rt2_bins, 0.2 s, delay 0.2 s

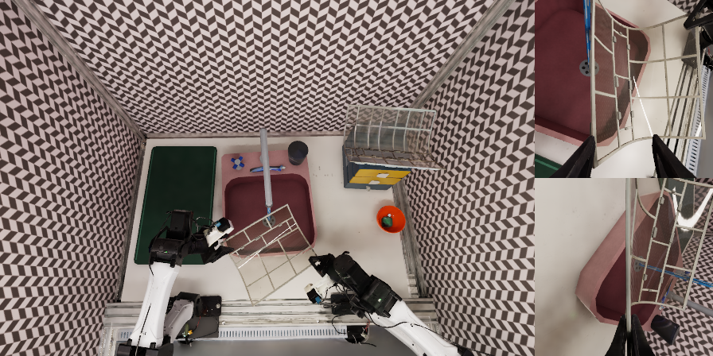R 148 -124 177, 40 60 -69, 44 54 72, 2. L 204 161 225, 11 -71 -69, -87 -41 29, 51. Camera 89 27 1150, 35 0 -94, -1 -100 0

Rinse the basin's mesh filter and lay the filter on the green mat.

0 127 131 128 130 133 117 255 110 124 125 141 103 125 114
